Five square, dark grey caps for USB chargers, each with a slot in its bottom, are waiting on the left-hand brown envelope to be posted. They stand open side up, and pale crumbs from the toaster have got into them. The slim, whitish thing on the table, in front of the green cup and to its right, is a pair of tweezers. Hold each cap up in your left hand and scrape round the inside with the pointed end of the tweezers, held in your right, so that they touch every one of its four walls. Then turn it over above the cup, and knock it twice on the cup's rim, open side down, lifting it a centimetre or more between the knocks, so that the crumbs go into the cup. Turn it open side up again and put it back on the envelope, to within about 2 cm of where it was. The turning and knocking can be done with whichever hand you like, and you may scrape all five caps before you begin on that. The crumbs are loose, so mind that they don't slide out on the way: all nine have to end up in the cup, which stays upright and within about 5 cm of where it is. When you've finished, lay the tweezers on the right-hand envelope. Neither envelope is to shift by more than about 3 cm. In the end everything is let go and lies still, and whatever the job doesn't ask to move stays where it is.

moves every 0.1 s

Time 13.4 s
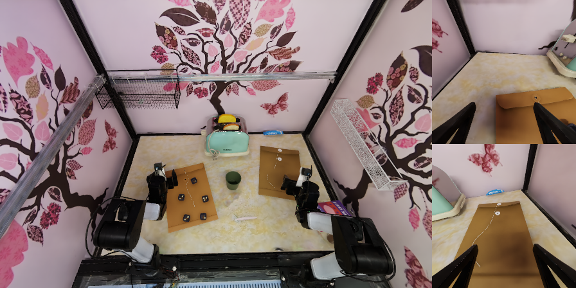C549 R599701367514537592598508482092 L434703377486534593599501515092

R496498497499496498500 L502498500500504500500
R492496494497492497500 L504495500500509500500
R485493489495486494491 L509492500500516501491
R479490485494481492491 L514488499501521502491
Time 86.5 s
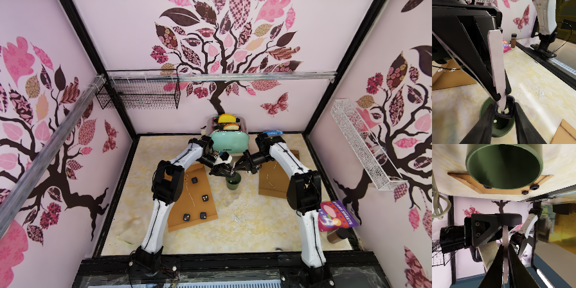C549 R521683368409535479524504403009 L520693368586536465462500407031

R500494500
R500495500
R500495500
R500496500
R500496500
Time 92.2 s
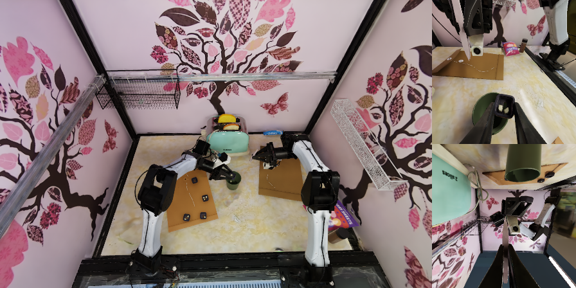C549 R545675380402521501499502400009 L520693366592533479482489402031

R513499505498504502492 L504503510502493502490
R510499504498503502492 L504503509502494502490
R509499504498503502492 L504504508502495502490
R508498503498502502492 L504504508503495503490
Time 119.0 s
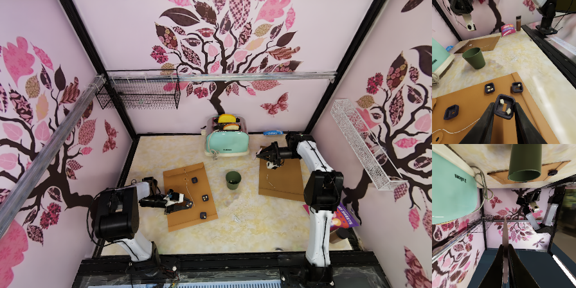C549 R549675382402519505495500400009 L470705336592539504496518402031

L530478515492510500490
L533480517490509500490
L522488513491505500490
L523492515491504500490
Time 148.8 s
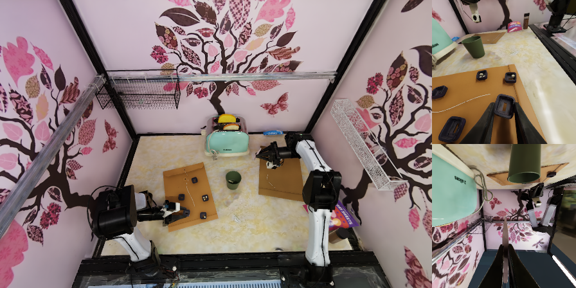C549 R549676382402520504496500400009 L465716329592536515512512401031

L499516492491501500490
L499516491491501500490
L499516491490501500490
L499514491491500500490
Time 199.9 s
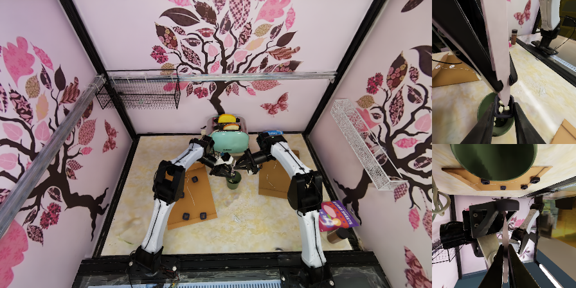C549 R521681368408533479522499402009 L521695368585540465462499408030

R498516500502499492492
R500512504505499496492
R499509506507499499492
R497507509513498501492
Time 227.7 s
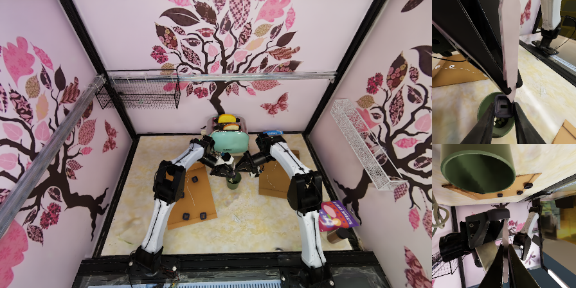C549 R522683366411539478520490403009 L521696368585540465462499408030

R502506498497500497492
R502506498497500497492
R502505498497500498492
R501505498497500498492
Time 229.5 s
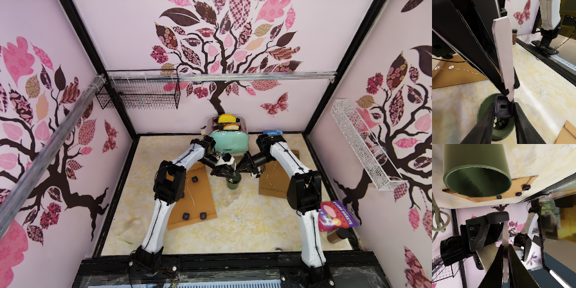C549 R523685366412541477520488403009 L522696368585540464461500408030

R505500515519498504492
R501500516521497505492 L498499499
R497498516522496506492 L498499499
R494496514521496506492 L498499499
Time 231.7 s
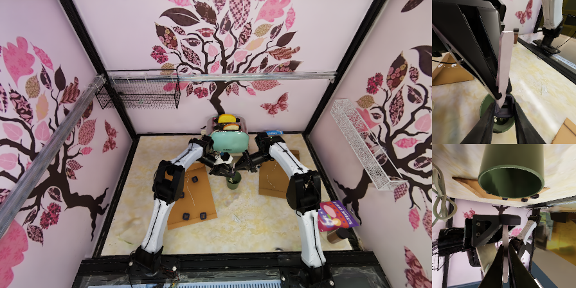C549 R521686370411542480526510404009 L520696370585540466463500407030

R498495502502500502492 L502499497
R498495502502500502492 L502499497
R498495501502500502492 L501499497
R498495501502500502492 L501499497
R498495501502500502492 L501499497
R498496501502500502492 L501499497
R499496501502500502492 L501499498
R499496501502500502492 L501499497
R499496501 L502499497
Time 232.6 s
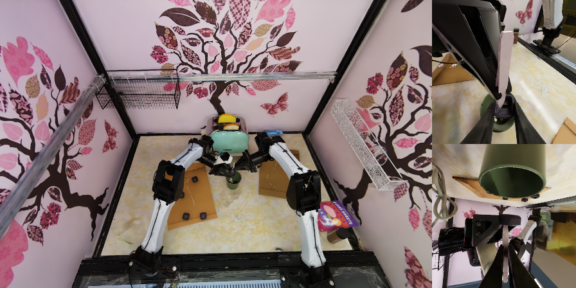C549 R521686370411541481526510404009 L520696370585540466463500407030

R499496501 L502499497
R499496501 L502499497
R499496501 L502499497
R500494500500500503492 L502499497
R503494498497501502492
R503496498498501501492
R502496499500500501492
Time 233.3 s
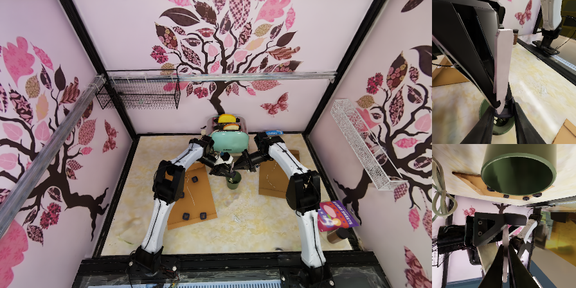C549 R520685370410539481526512404009 L521696369585539465463499407030

R503496499
R503496500
R503496500
R503496500
R503496500
R503497500
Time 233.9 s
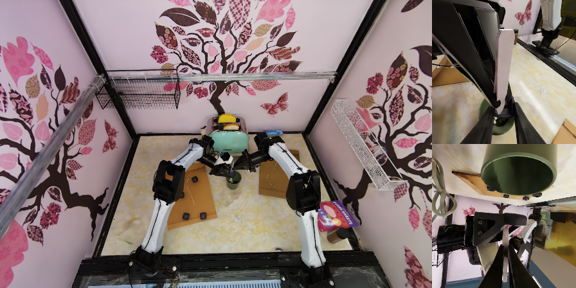C549 R520685370410539481526513404009 L521696369585539465463499407030

R502496500
R502496500
R502497500
R502497500
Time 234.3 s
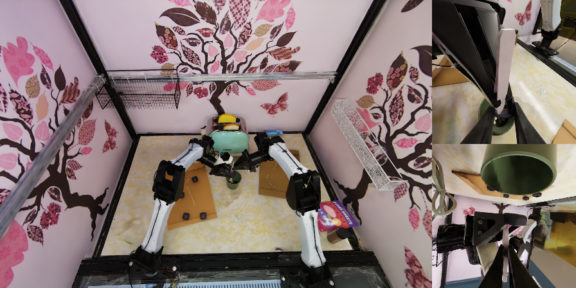C549 R520685370410539481526513404009 L521696369585539465463499407030

R501497499
R500498499
L499502501
L499502501
L499502501
L499502501
L499502501
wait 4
R502496498495502501492
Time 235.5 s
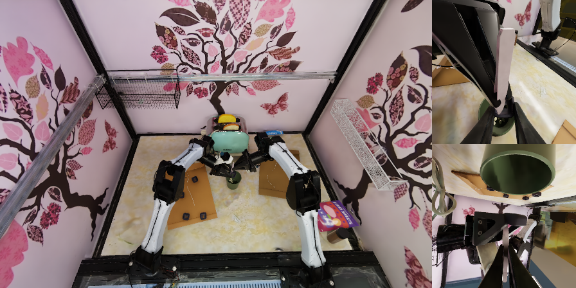C549 R520685370410539480526512404009 L521695369585539465463499407030

R504494496490503501492
R500495498496501502492
R496498500504498502492
R494500497501498500492 L498500502
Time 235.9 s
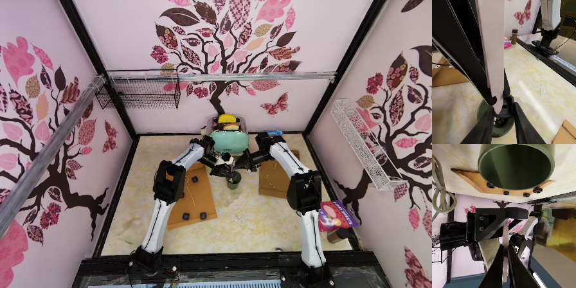C549 R521683370409536481525511404009 L521696368585540465462499407030

R493500494496499500492 L498500502
R495500490490501498492 L498499502
R496500487483502497492 L499499502
R500502485479503495492 L499499502
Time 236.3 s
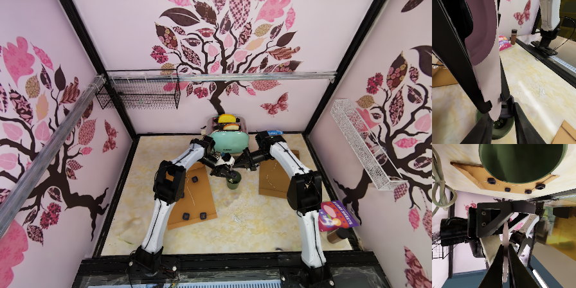C549 R520681370408533481523510403009 L521696368585539464462498408030

R507510483474504490492 L498500504
R512512485474505489492 L497500504
R516515487476505488492 L497500504
R518517491482504489492 L498500504
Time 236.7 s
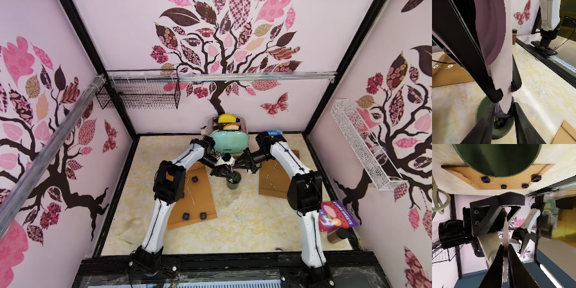C549 R520679369407532480521499402009 L521696368584540464462498408030

R520518495487504490492 L498500504
R517518499495502492492 L498499503
R513518500500500493492 L499499503
R506519500505498495492
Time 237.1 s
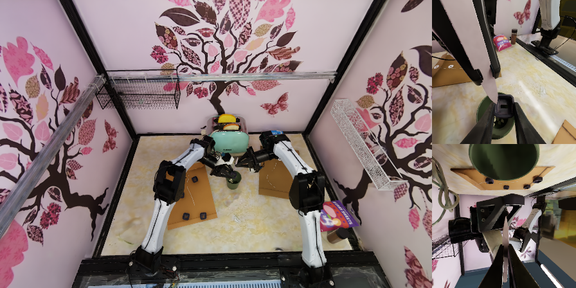C549 R524679371407531483519502402009 L521696368585540464462499408030

R502519500507497495492
R501519499505497494492
R501520494498498492492
R500520490491499491492
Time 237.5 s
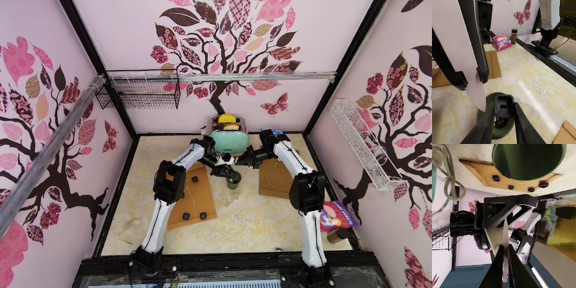C549 R523678373406531484521515403009 L521696368585540464462499408030

R500521487487500490492
R499522486485500489492
R499523486485500489492
R501522487486500490492
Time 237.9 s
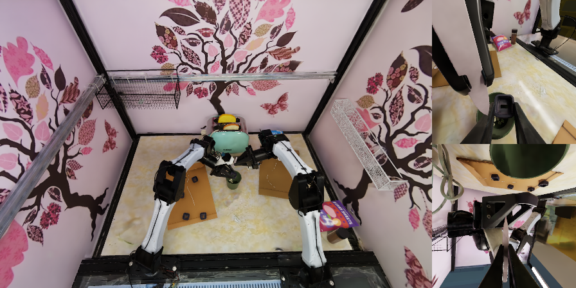C549 R522678372406531483522514403009 L521696368585540464462499408030

R503522488486501490492
R504522489487501490492
R504523489487501490492
R504523489487501490492
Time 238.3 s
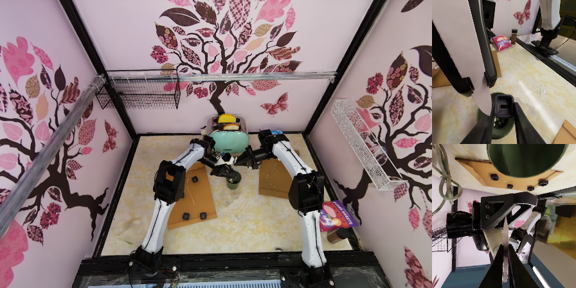C549 R522678372406531483521511403009 L521696368585540464462499408030

R504522489488501490492
R503519491491500491492
R503514494494500493492
R502509497497500495492
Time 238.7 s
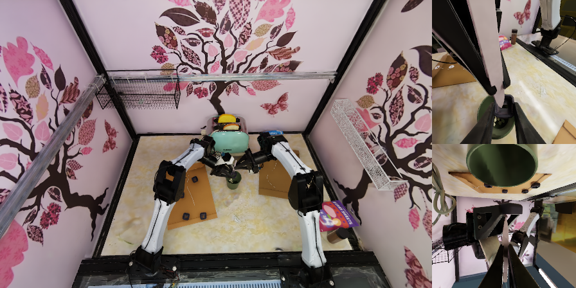C549 R523682369409535481522502402009 L522696368585540465462499408030

R502506499498500497492
R501504500
R500503501
R499502502
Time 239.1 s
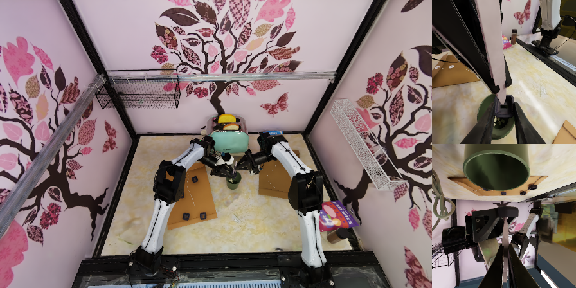C549 R523683369409537480522500402009 L522696368585540465462499408030

R499502502
R499502502
R499502502
R499501502
R499502502
R499502502
R499503501
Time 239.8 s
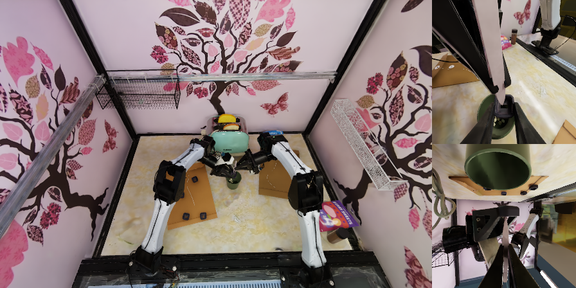C549 R523682369409537480522501402009 L522696368585540465462499408030

R500502501
hold
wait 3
R498497499500500502492
R497495499499500503492
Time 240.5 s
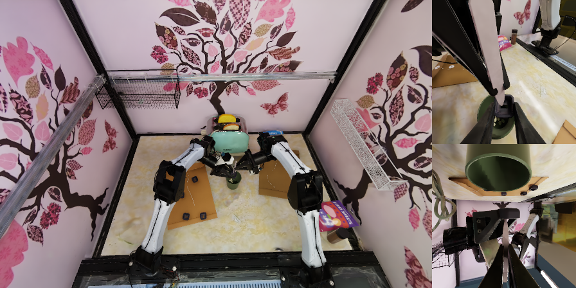C549 R523683369409537480522500402009 L522696368585540465462499408030

R496492499498500506492
R496489498497500507492
R497484500497501510492
R499481501496502512492
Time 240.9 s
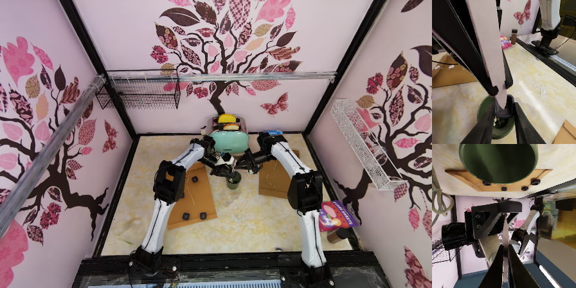C549 R522680369407531480521500402009 L522696368585540465462499408030

R513484509497505511492
R527487516497508508492
R528492516498508505492
R534495517498509503492 L500501500499496500490
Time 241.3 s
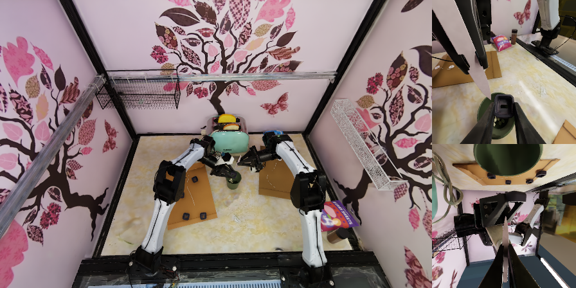C549 R526677372404524484516500401009 L522696368585540465462499408030

R534497516499509503492 L500501500497493500490
R537498516499510502492 L500500500496487500490
R536498515499510502492 L501492504498485499490
R529499511499508501492 L503485507501487498490
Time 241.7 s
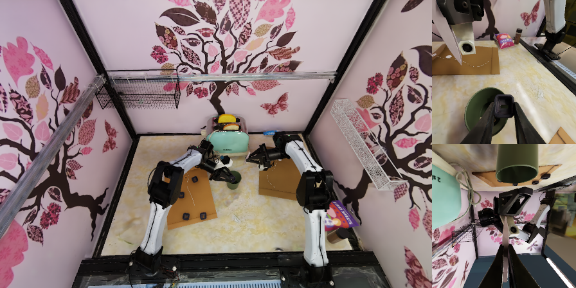C549 R537678378403523494507500400009 L520700365587539469471489405030

R525496508499506501492 L506483512504488498490
R521494506500505501492 L505489511503490499490
R519494505500505501492 L503494507502491500490
R517496504500504501492 L503496506502492500490
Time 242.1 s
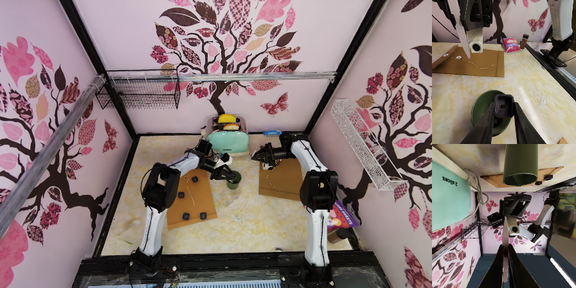C549 R544677381403523500500500400009 L521697367590536477481487403030

R517496504500504501492 L503495505503492501490
R516496503499504501492 L503494506504493501490
R513496502500503501492 L502493506505494501490
R512496502500503501492 L502494506505494501490
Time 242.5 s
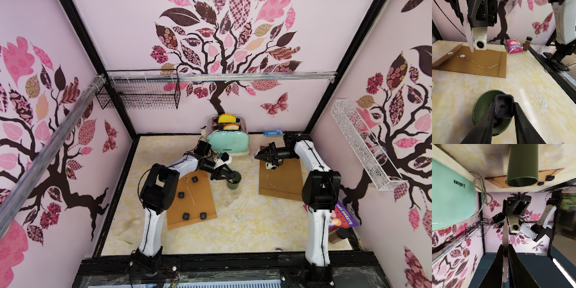C549 R548677382403523503497500400009 L521697368592536481486485402030

R512496502500503501492 L501495504505494502490
R510496501500503501492 L501496504505495502490
R508496501 L502495505503489502490
R505497500 L502495505501483502490
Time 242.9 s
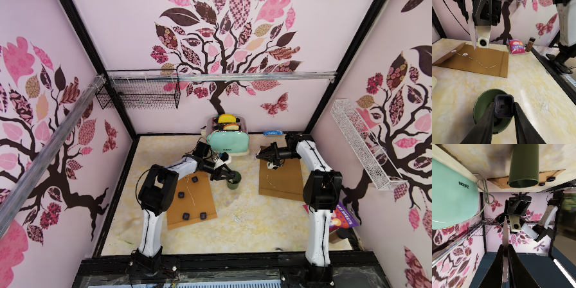C549 R550678383403523505495500400009 L520698368592536486492482402030

R504495499 L502495506499477502490
R504495498 L506491510500475502490
R504495498 L507488514501473501490
R504494498 L506487516501472501490
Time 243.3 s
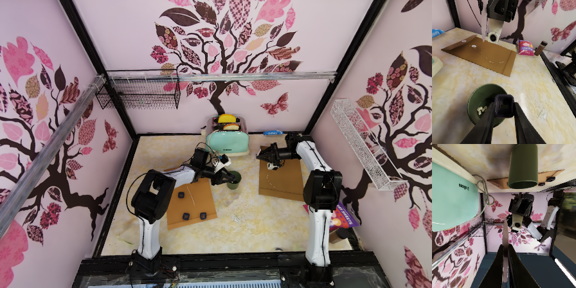C549 R550679383403523505495499400009 L520699366592540501512474404030

R503492499 L505487516501474500490
R501492499 L504487517502476500490
R500492498 L502487515504482499490
R499493499 L501488513505487499490
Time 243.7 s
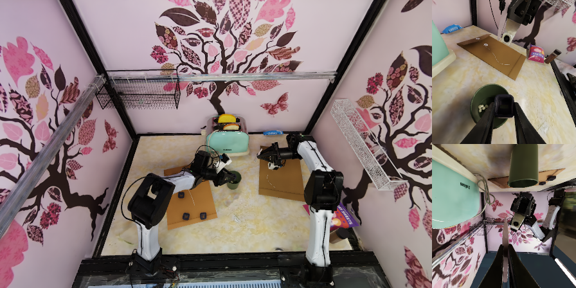C549 R551677383403522506494499400009 L521699368590542515529470409030

R499496499 L500489511506491499490
L501489509507494499490
L501489506507495499490
L501490505507496499490
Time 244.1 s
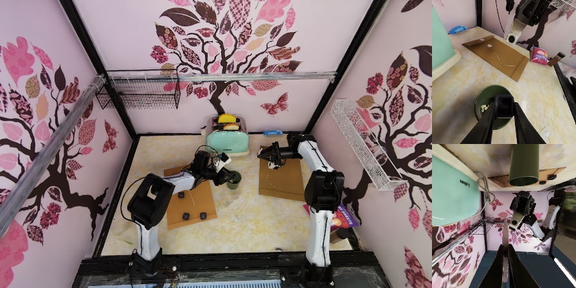C549 R551676383403522506494500400009 L521698369589542519533471410030

L501490505506497499490
L502492504505498499490
L501496503503499500490
hold
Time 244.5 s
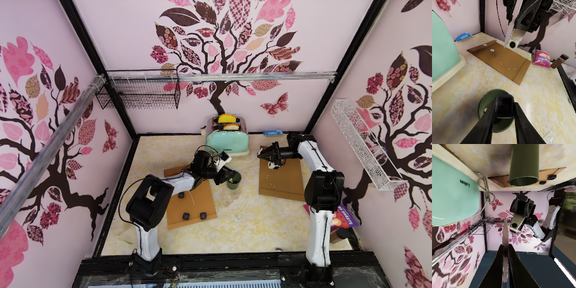C549 R551676383403522506494500400009 L521696370589540523535475410030

hold
hold
L500501499479491495490
L500501499457482489490
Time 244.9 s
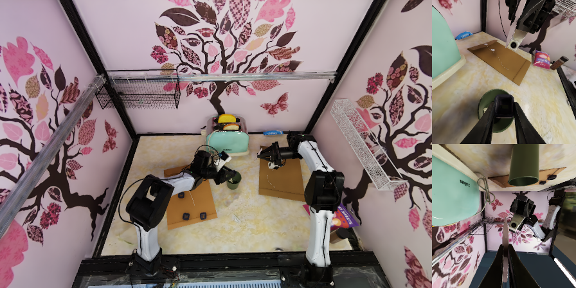C549 R551676383403522506494500400009 L521696370589540523537467413030

L500501499440474484490
L500501499431470482490
L500501499426468481490
L500500499424467480490
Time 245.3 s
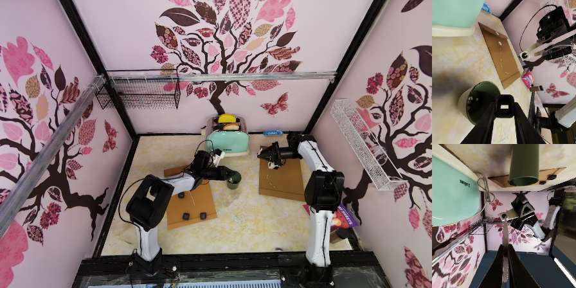C549 R551676383403522506494500400009 L521696370589540523546419463030

L500500499423467480490
L500500499423467480490
L500500499422467480490
L500500499422466480490
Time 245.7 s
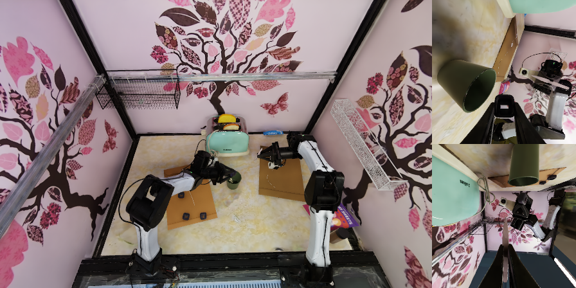C549 R551676383403522506494500400009 L521696371589540524528413541030

L500500500440481483490
L500501501458495486490
L500501501472507487490
L500504504478514488490
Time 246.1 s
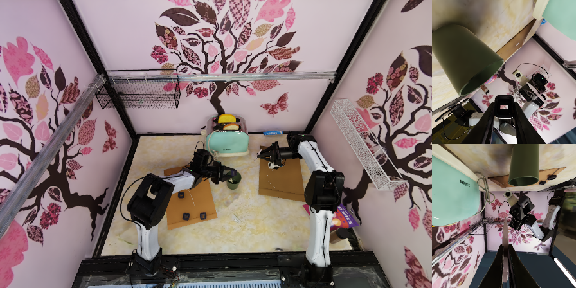C549 R551676383403522506494500400009 L522694371592535516513433573030

L499508502479517489490
L499510498478519490490
L499511494476518492490
L499511493474517493490
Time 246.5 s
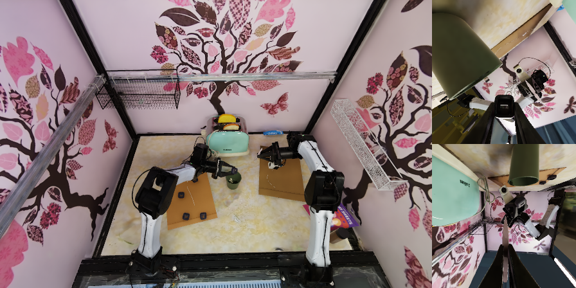C549 R551676383403522506494500400009 L523694373596527497518442580030

L497511492473515495490
L496512493471513497490
L495512489476511498490
L495513484482511498490
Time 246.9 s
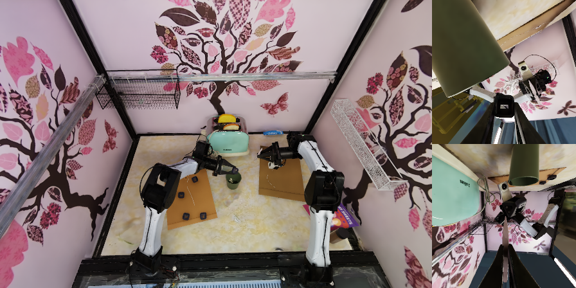C549 R551676383403522506494500400009 L524694373596522484525455586030

L495514479484511498490
L497514480485511499490
L498513481485510499490
L497513483485508499490
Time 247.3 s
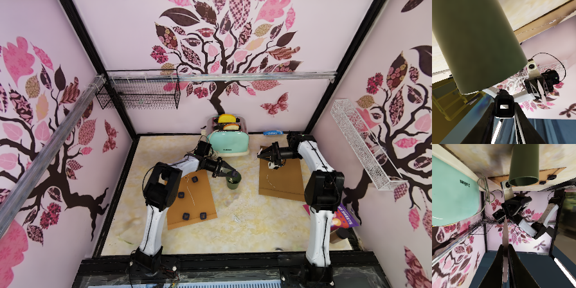C549 R551676383403522506494500400009 L523694369595520475532460586030

L496513483482506500490
L497512483479506502490
L498511487482505501490
L499509486481504502490
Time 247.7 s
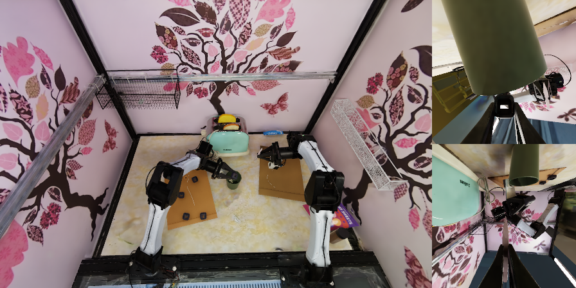C549 R551676383403522506494500400009 L523695366593519469536469588030

L499510483478504502490
L499509486480504502490
L500508490484503500490
L498508492486502500490
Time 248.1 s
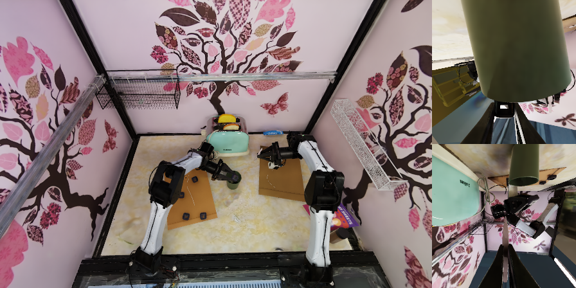C549 R551676383403522506494500400009 L523696364592519465539476589030

L498508492488501499490
L498507494488501499490
L499507495489501499490
L499508496490500500490
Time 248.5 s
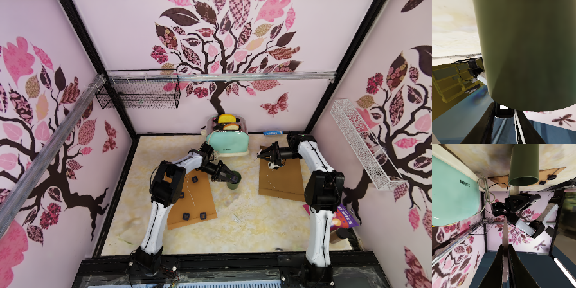C549 R551676383403522506494500400009 L523697363592516463540481590030

L499505497493500500490
L499500498496500500490
hold
hold
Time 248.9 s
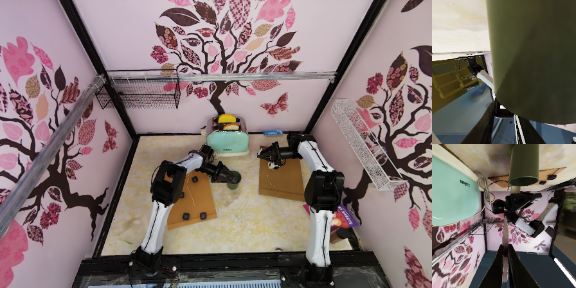C549 R551676383403522506494500400009 L522698362592514462540485591030

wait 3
L500504501502500502490
L500508501503499504490
L499517504506498510490
L497526506508497515490
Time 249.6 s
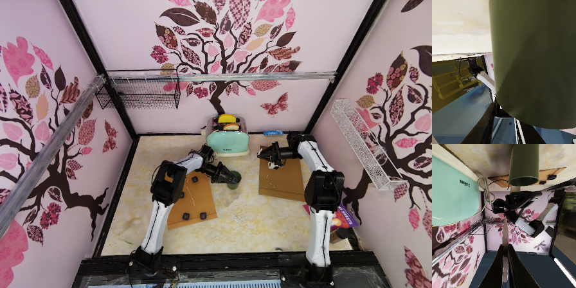C549 R551676383403522506494500400009 L522699362591516463540486591030

L496529507509497518490
L494530507509497519490
L495523506508497515490
L496516504506498511490
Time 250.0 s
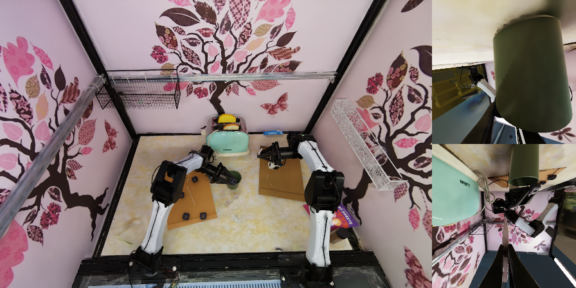C549 R551676383403522506494500400009 L522704364590527465540486591030

L499503500502500502490
L502490497499501495490
L502482495497502490490
L503474493495503485490
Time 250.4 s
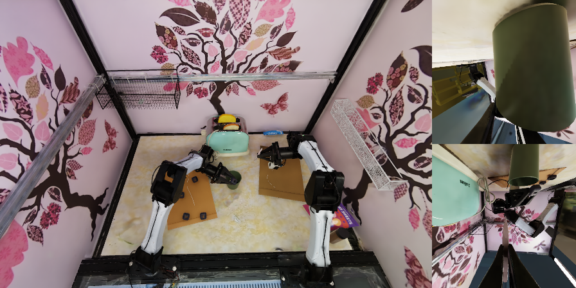C549 R551676383403522506494500400009 L522702363591522464540486591030

L503478494496502488490
L502485496498502492490
L500503501503500503490
L498519504507498512490
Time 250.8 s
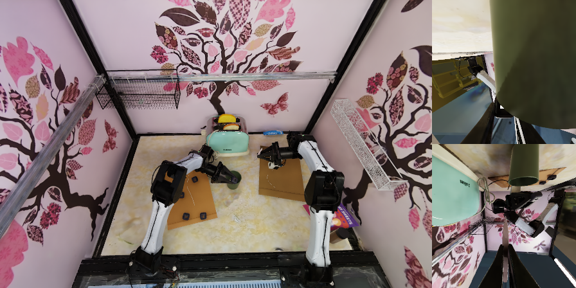C549 R551676383403522506494500400009 L522698362591515462540486591030

L496529507509497518490
L494535509511496521490
L495527507509497517490
L496519505506498512490
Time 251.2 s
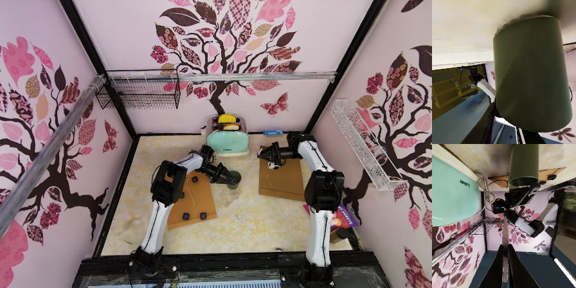C549 R551676383403522506494500400009 L522704364590527465540486591030

L499503500502500502490
L502491497499501495490
L502484495497502491490
L503477493495502487490
L502480495496502489490
